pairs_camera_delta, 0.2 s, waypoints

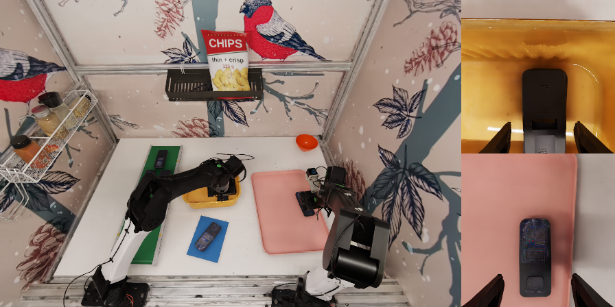R 320 187 883, -4 26 97, 99 -14 8, 66. L -38 164 956, -2 38 93, 99 -9 6, 62. Camera 847, -1 -68 -74

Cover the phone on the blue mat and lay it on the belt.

R: position x=+0 y=+0 z=+0 rotation rx=+0.0 ry=+0.0 rz=+0.1 grip=-1 | L: position x=+2 y=+2 z=+3 rotation rx=-0.3 ry=+0.1 rz=+0.6 grip=-1
